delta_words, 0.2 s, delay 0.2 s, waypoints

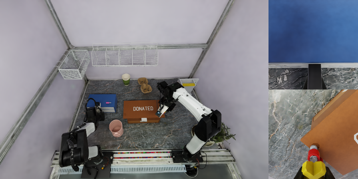R 218 721 397, 2 100 1, -74 1 67, 29. L -291 846 433, 0 69 73, 100 0 0, 9. Camera 888, -1 77 63, 100 1 0

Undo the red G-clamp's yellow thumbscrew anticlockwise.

R left 4 down 2 near 1 ccw 6 tipleft 1 close 29 L ccw 1 close 6
